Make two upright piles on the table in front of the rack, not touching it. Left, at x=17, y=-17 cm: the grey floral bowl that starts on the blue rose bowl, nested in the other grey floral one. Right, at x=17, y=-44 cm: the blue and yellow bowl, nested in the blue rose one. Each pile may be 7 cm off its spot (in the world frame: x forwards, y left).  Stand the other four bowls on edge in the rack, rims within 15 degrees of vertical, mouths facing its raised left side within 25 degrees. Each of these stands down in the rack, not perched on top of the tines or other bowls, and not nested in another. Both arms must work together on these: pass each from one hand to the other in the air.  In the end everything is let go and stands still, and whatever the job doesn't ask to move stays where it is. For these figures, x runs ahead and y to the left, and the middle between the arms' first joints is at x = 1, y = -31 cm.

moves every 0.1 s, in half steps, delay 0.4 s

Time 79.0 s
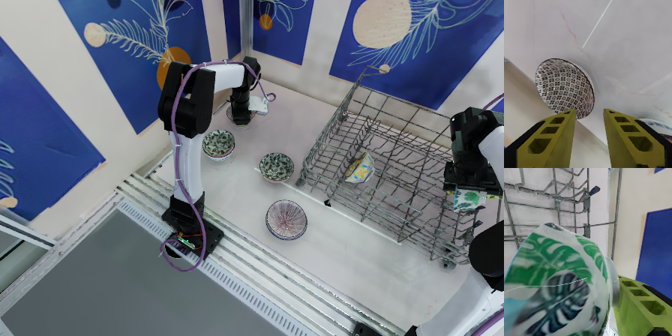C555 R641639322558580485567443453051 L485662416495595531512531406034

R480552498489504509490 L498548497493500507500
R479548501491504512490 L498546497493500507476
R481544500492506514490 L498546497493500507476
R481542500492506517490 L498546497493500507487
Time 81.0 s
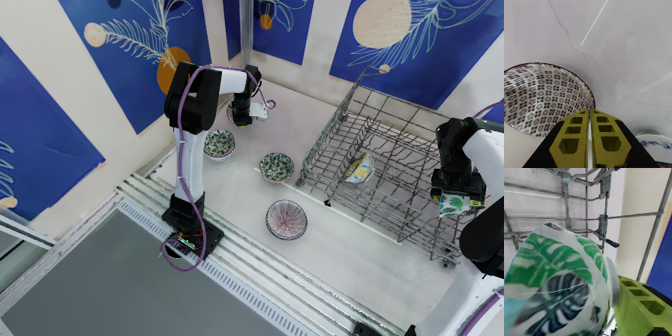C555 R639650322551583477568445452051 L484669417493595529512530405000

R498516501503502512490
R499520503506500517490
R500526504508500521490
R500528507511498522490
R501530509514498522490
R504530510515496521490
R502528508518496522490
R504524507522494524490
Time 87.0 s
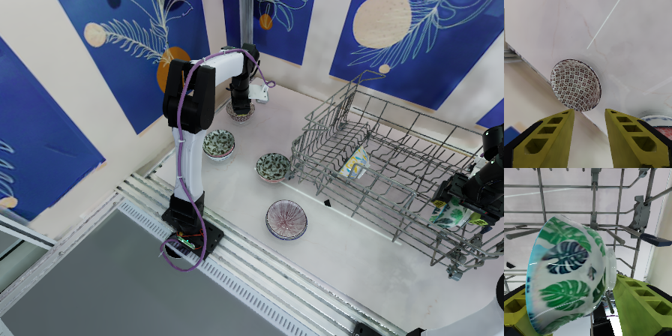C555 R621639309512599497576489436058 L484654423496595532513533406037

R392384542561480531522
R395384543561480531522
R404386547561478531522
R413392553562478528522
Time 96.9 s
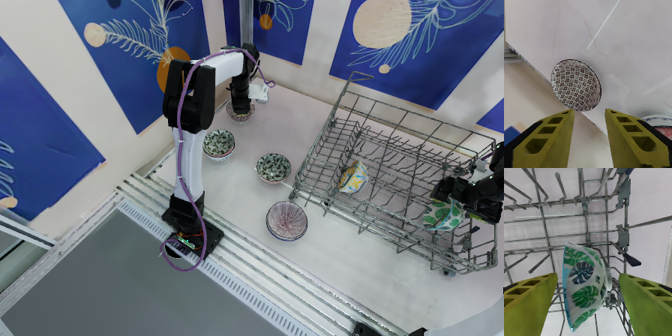C555 R637653320518597519582496443079 L484654423496594533513533406037

R494508494497502507500
R494508494497502507500
R495508496499504506500
R496508498
R497506499
R497508499
R497506499
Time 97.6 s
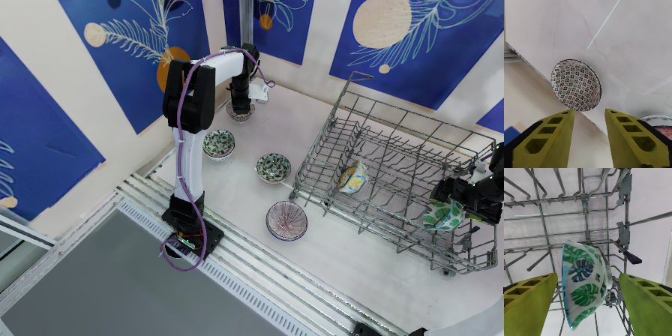C555 R637654320517597518582496443079 L484654423496594533513533406037

R498506501
R501504502
R501504502
R497494499499502503500
R496482498
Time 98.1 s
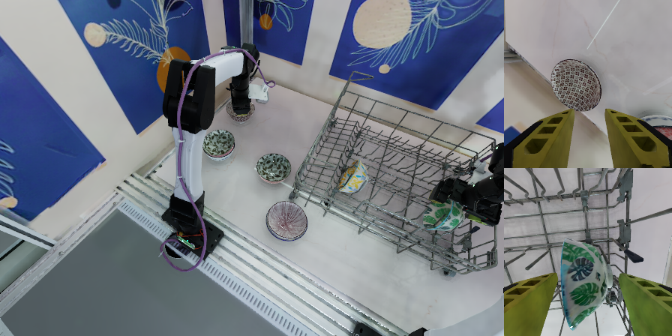C555 R636654319517597518582496442079 L484654423496594533513533406037

R493472493496500505494
R493460493495500503494
R492436495497498502500
R489418497497494499500
R490400506501486494500
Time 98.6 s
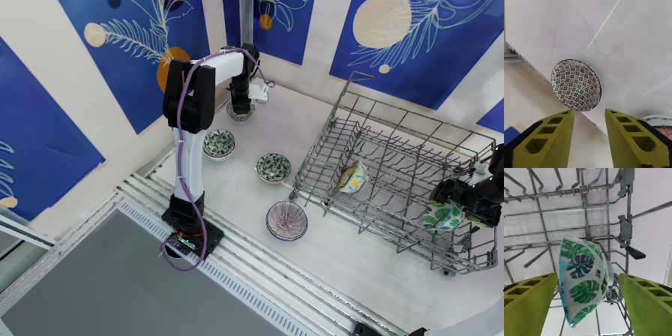C555 R635654317514598515581497441077 L484654423496594533513533406037

R492392514504480488500
R470390523511464484491
R446390531516450481491
R429388534517438478489
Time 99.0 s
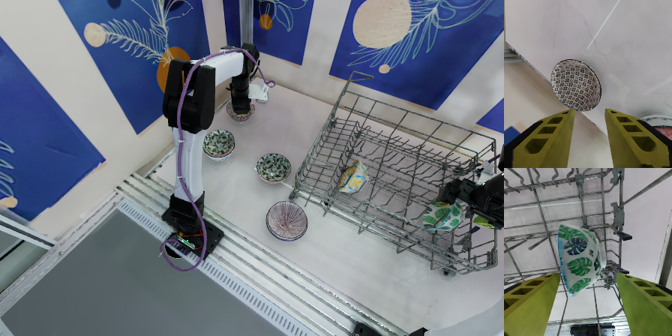C555 R635646313513599509579495439073 L484654423496594533513533406037

R417370541522432475494
R412366544525430473492
R408376542525430473495
R400400536521434473495
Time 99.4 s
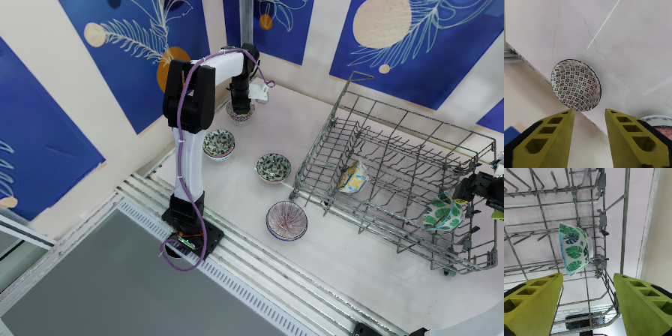C555 R634636312518598508584489447062 L484654423496594533513533406037

R392416534520436471500
R405430532520446476500
R402448525519450481500
R401458523517452485500
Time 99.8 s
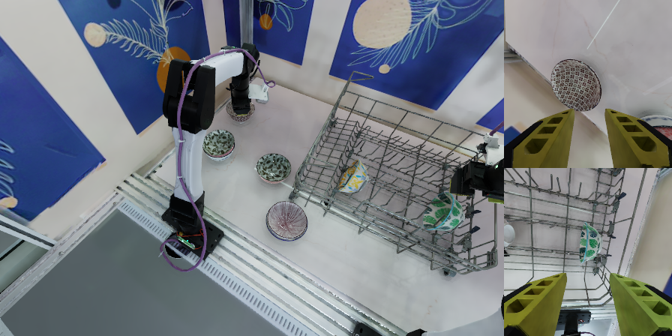C555 R623623314525595517593481470054 L484654423496594533513533406037

R397464523518452487500
R388460528519450486500
R387460527522450486500
R390458527524450485500
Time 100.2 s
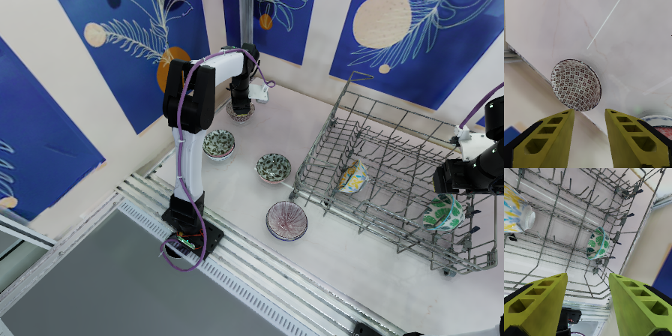C555 R611619314530593522595472488053 L484654423496594533513533406037

R387458527525450487500
R387458530526450489500
R387458530524452490500
R385458531524452493500
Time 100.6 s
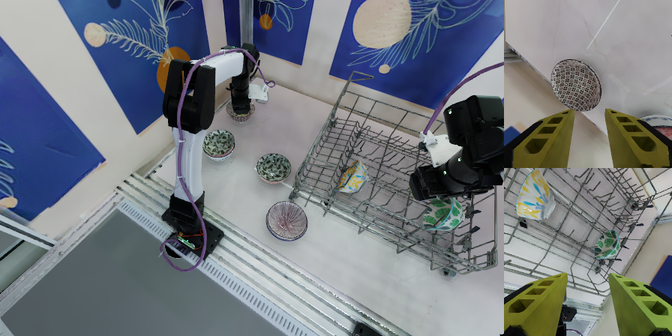C555 R597619314531591526594466507053 L484654423496594533513533406037

R383458532523452495500
R379460532521452496500
R406462530521462499500
R402468535521460499500
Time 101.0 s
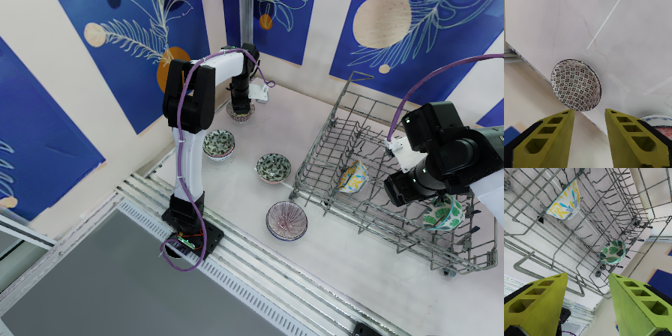C555 R583619314533589532588459524053 L484654423496594533513533406037

R395474539520458497500
R385478542518454496500
R373492542517448494492
R375500541517446494492
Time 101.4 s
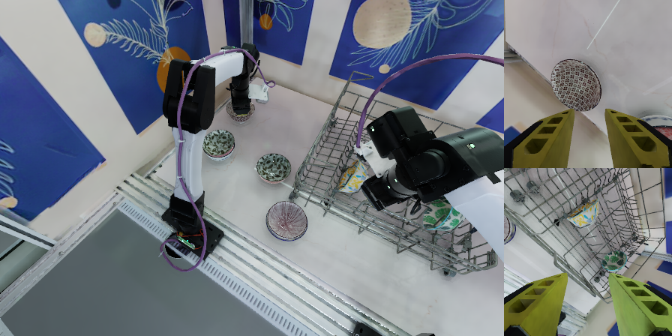C555 R572618314531587538581455536053 L484654423496594533513533406037

R394498537520452497500
R404518526517450497493
R412528521514450496493
R413528516515450498500
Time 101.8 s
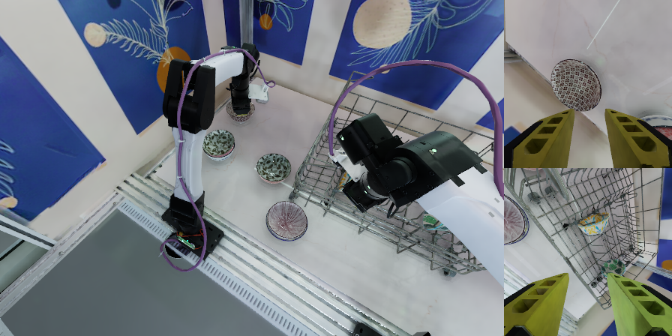C555 R561620316531585544571449549045 L484654423496594533513533406037

R421498520519458505500
R427486519521462508493
R432478516522466510493
R434484510522466510500
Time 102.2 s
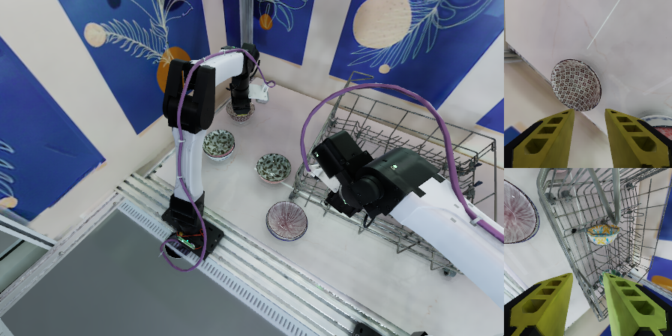C555 R554630316530584546557446562039 L484654423496594533513533406037

R434480507521466511500
R436474511522468512500
R437470513522470512500
R436470511520470514500
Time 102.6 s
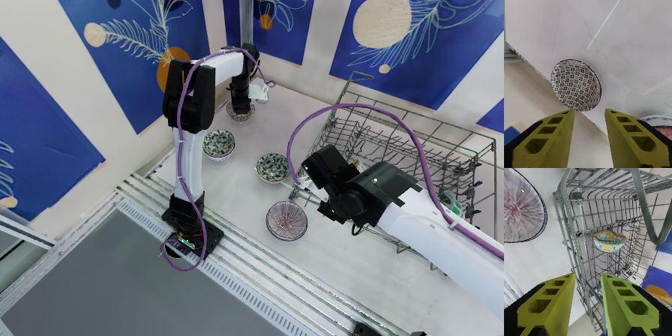C555 R552635316529583548549444566032 L484654423496594533513533406037

R437472508519470512500
R437472508519472512500
R440468509517474513500
R442462512518478515500
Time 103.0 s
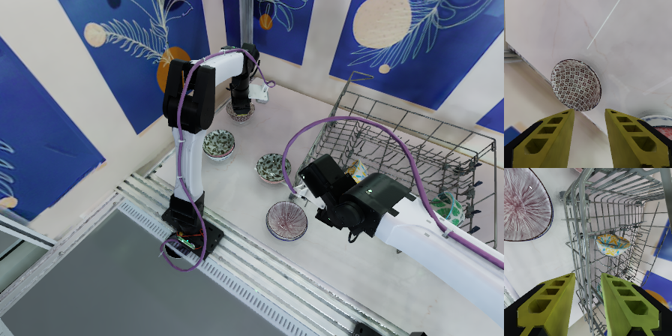C555 R551638316527582551544443569032 L484654423496594533513533406037

R445458513518480515500
R446458512518480515500
R446460512517480516500
R445460510517480516500
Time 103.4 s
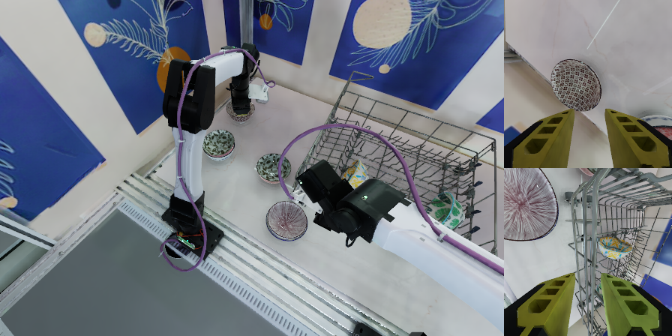C555 R550639315527581552541442570032 L484654423496594533513533406037

R452464510517482516500
R464472510511488514500
R477486509506494510500
R484498505501496506500
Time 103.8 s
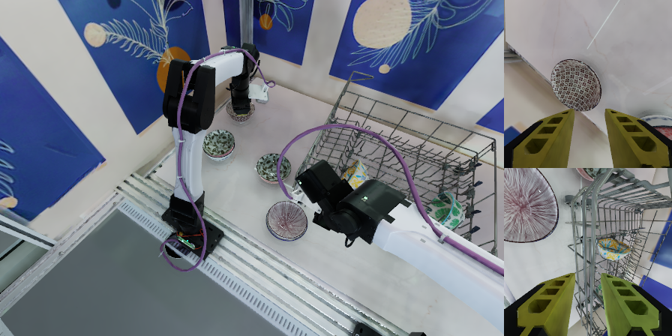C555 R547638315524580555539440570032 L484654423496594533513533406037

R489502502
R493502500
R496504500
hold
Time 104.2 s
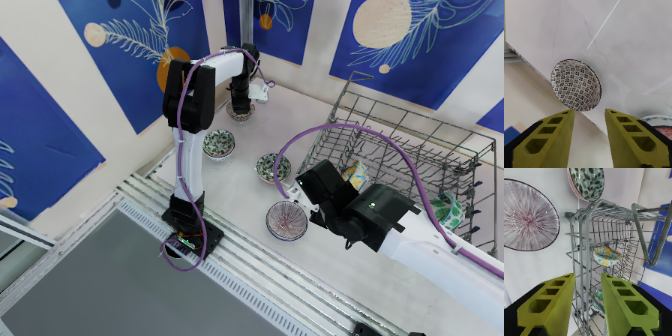C555 R544634317518578560539438568032 L484654423496594533513533406037

hold
hold
R501516513
R503528524
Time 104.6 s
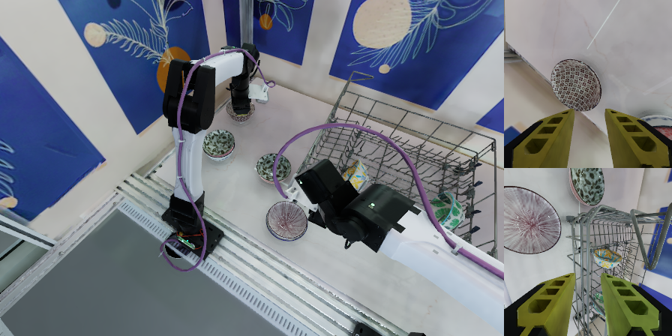C555 R543634317516578560539439569032 L484654423496594533513533406037

R503530524
R506542525497500499500
R512548523
R512548523
R511544522
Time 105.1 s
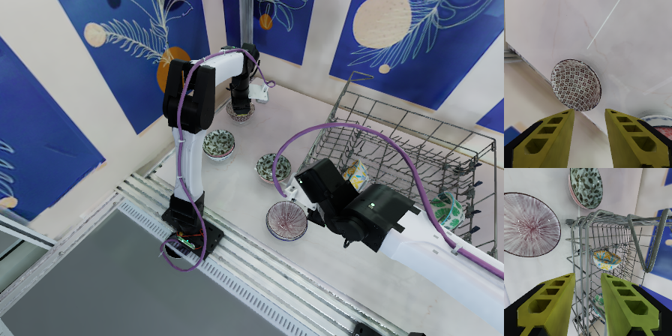C555 R541634318514577562539438568032 L484654423496594533513533406037

R507536515
R510534513495502496500
R512536512494502494500
R515540512494502494500
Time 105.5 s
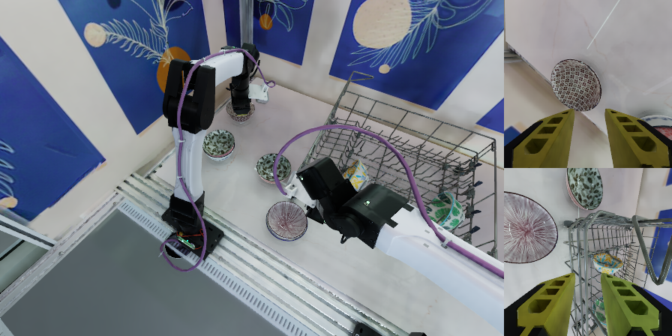C555 R542637321513577562540438568032 L484654423496594533513533406037

R516544511494502494500
R513538506492502495480
R512532504492502495480
R511528503492502495477
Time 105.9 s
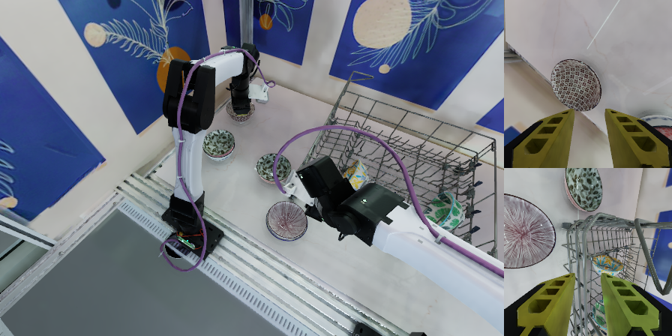C555 R542639323513577563539438568032 L484654423496594533513533406037

R511526503495502496487
R512522504497504495495
R512522504497504495495
R512522504497504495495
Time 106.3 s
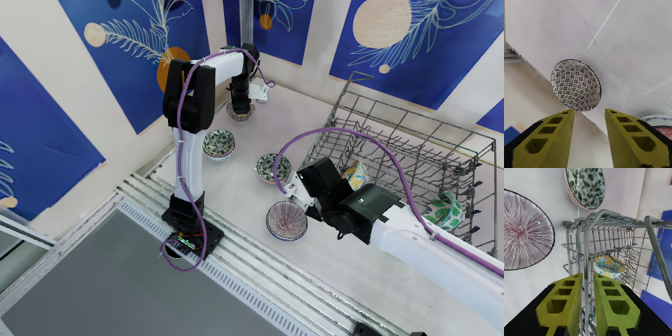C555 R542641323513578561539439569005 L484654423496594533513533406037

R512522504497504495495
R512522504497504495495
R512520504497504495495
R512520504497504495495
R512520504497504495495
R512520504497504495495
R512520504497504495495
R512520504497504495495
R512520504497504495495
R512520504497504495495
R512520504497504495495
R512520504497504495495
R512520504497504495495
R515520512497506495495
R520520521497508495495
R522520529495508496495
R526518535495510496495
R530518541495512496495
R532516541497512495495
R500500500500500500495
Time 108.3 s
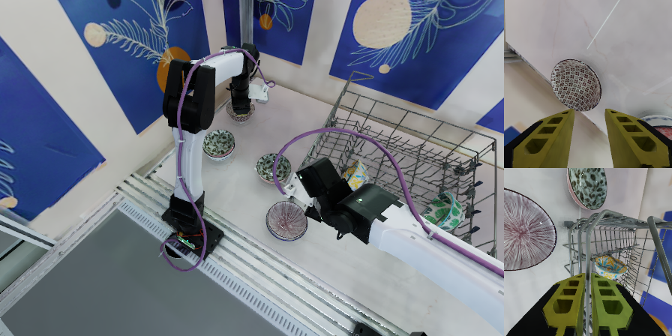C555 R542641324513578561539439569005 L484654423496594533513533406037

R500500500500500500495
R498502485
R499502487
R499502487
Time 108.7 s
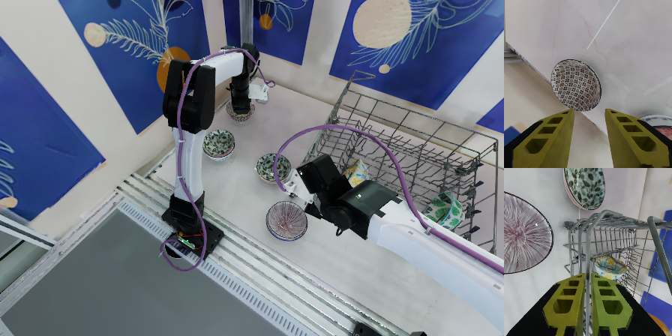C555 R543641326513578561540440569005 L484654423496594533513533406037

R503502489
R503502489
R503502489
R503502489
R503502489
R502502492
R501500497
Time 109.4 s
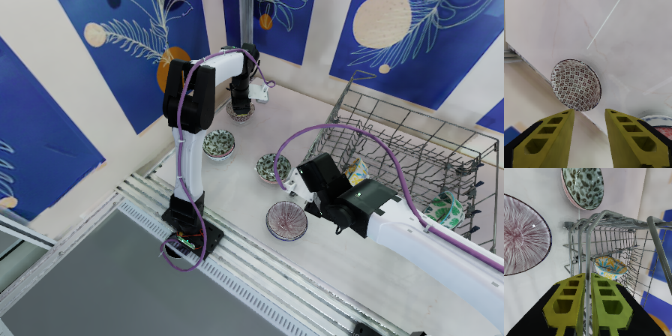C555 R543641326513578562540439568005 L484654423496594533513533406037

R500500500498500501495
hold
hold
hold
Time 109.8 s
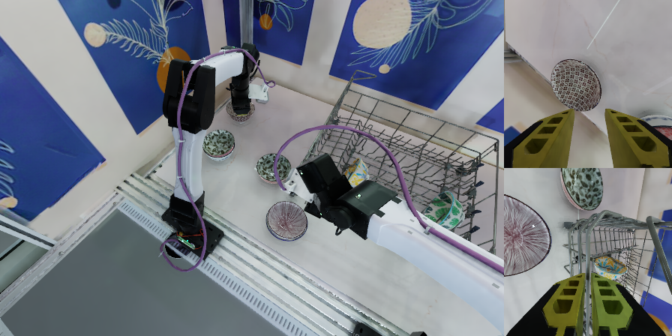C555 R543641326513577562540439568005 L484654423496594533513533406037

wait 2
R516492511
R530486522
R526486519
R535486526
R544486534501502497495
R552488539501504494495
R557488543503506493495
R562490544505508490495
R565490545507510489495
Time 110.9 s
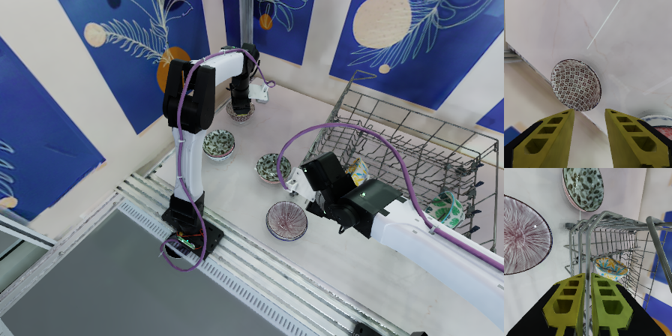C555 R543641326509579561541441570005 L484654423496594533513533406037

R569490544508514486495
R575490546508516483495
R578490546508518483495
R579490545509518480495
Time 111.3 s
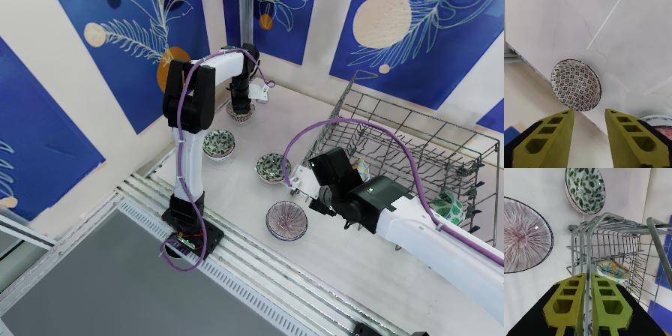C555 R543641327504581559541445573005 L484654423496594533513533406037

R578490544509520480495
R579490541510520478496
R578490539510520478496
R578490539510520478496
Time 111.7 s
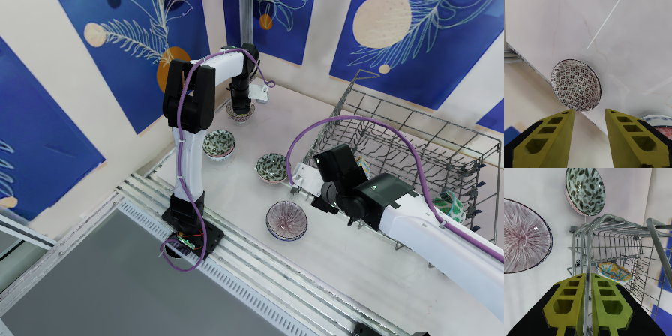C555 R544641328501581558541447574005 L484654423496594533513533406037

R576490540510520478496
R578490539510522478496
R578490539510522478496
R578490539510522478496
R576490540510522478496
R578490539510522478496
R578492539510522478496
R578490539510522478496
R578490539510522478496
R500500500500500500496
hold
R504500502
R507500503
R507500503
R507500503
R507500503
R507500503
R507500503
R504500502
R500500500
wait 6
R528496516504506491496
R547494527505512485496
R564492536509516480496
R572490541510518478496
R578490551510518478496
R585490558510518478496
R588490563511518477496
R586490555511518477496
R585490551510518475496
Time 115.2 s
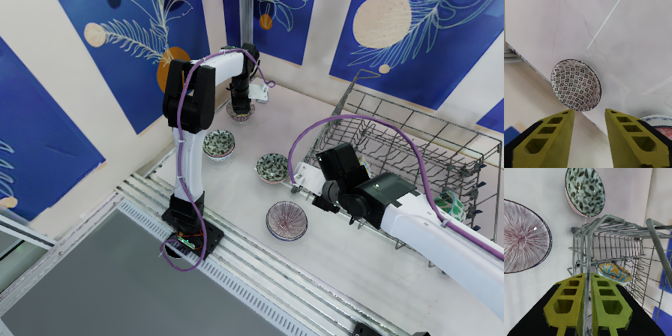C555 R544641329500581558541447574005 L484654423496594533513533406037

R583490548509518476496
R585490551509518476496
R585492551509518476496
R587492550508518474496
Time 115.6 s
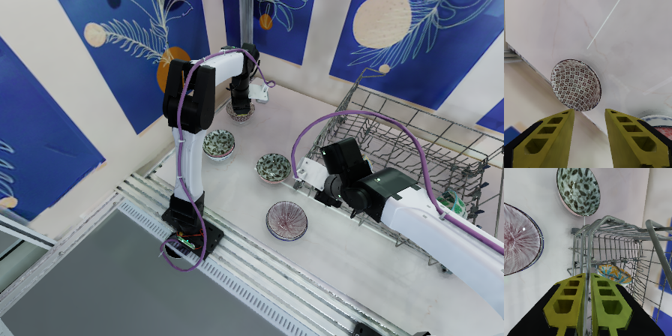C555 R546641332500581559542447573005 L484654423496594533513533406037

R585492547508518474496
R582492541508518474496
R579492536508516474496
R579492534508516474496
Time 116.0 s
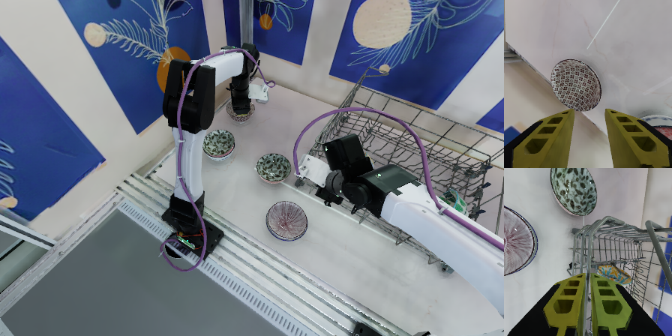C555 R547641335500581559543447573005 L484654423496594533513533406037

R579492534508516474496
R579492534508516474496
R578492532508516474496
R576492533508516474496
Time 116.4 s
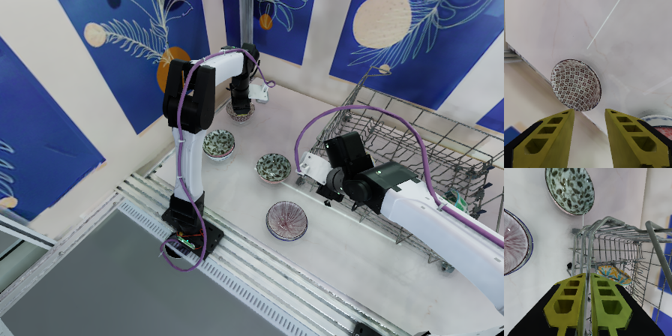C555 R548641336500581559543447573004 L484654423496594533513533406037

R579492534508516474496
R579492534508516474496
R576492533508516474496
R576492533508516474496
R577492535508516474496
R579492534508516474496
R500500500500500500496
hold
R506500501
R507500503
R507500503
R507500503
R507500503
R506500501
R506500501
R504500502
R501500502
R500500500
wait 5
R500500500500500500518 L502522496496500505500
R500500500500500500518 L504546491493500507500
R501484483498500501518 L505560492493500507500
R494468464496500505500 L502574492494500506500
R490450445494506513508 L503572505
R487428433495514522506 L504564518502500503500
R483406431499520533512 L507546524
R477396432505526542509 L504534518
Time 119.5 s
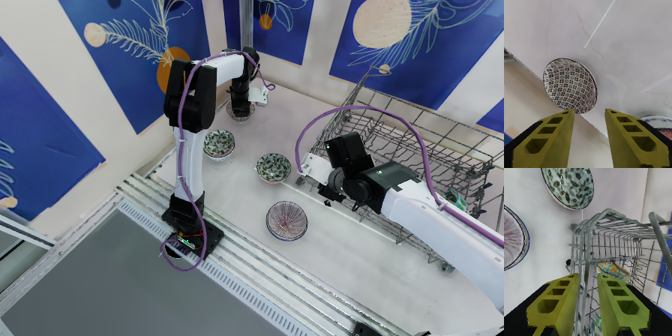C555 R550642334505582556543447573025 L483660421494596528512528405037

R475398436503528547513 L503520512
R471406438499530552508 L502514511
R467412443497530556511 L502512508
R464414442495530557507 L501512506
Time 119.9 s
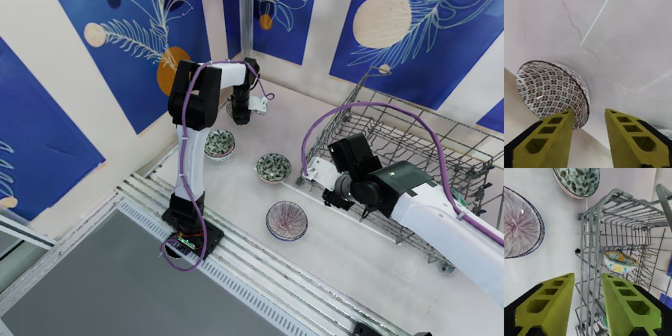C555 R553635325506585552554453570039 L484667422494596526512527404037

R463418443496530559510 L503512505
R464418445496530559507 L503512505
R464422449496528559509 L500510504
R464426452496528559505 L500510504
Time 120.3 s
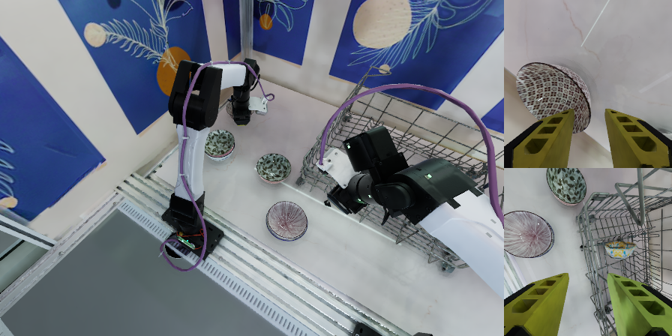C555 R553625318502586551573464558053 L484667422494596527512528405037

R464430456496528559507 L501508502
R465434458497530560500 L503504501
R467434462497530560506
R468434463497530560500
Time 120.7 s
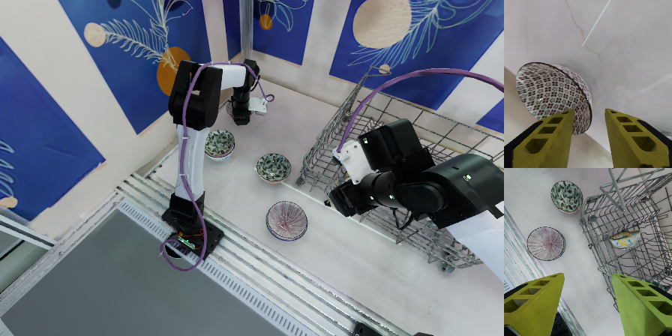C555 R552618313495587549588481544064 L483668423493596528512529405037

R472432466499530559506
R470432467499530559500
R472432466499530559506
R472430466499528559500
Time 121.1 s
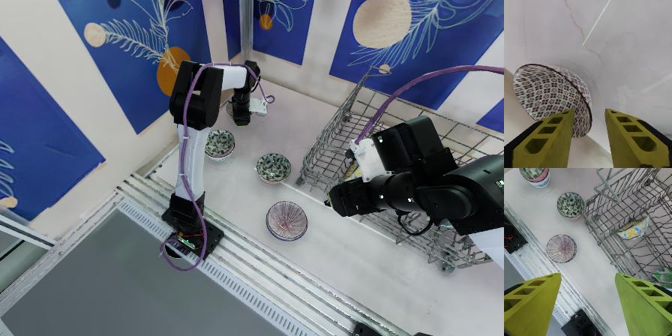C555 R551614309487587548596500527071 L484669423493596529512529405037

R474430465501528558505
R474430465501526558500
R474428465501526558506
R474430465501526558500
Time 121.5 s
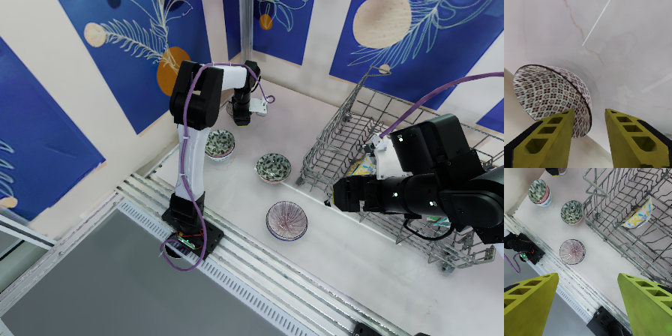C555 R551610306480585548598519508079 L484669423493596529512529405037

R473434467501524556506
R473436467501522551500
R475440471503518547500
R475450478504508537500
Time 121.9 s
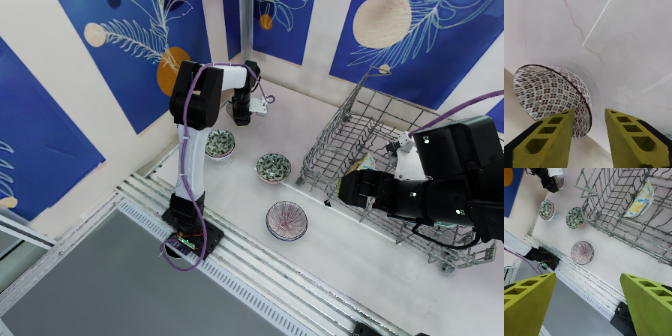C555 R551605302473582551592537489085 L484669423493596529512529405037

R475450478505506535500
R475452478505506535500
R475450475506506536500
R477448474508504535500
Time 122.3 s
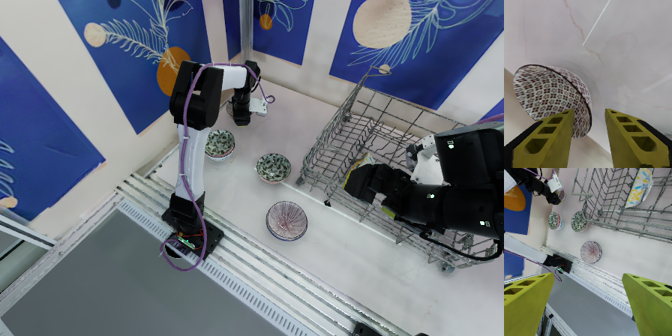C555 R551602300469579553583550475089 L484669423493596529512529405037

R476454477509500530500
R475460482507496524500
R474466488507492519500
R475468490509490518500
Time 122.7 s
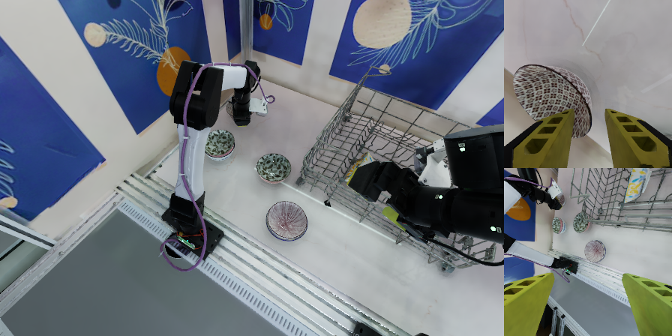C555 R551600298467577555577556468089 L484669423493596529512529405037

R475468490508488516500
R475468490509488515500
R478470490509490515500
R481470493510492513500
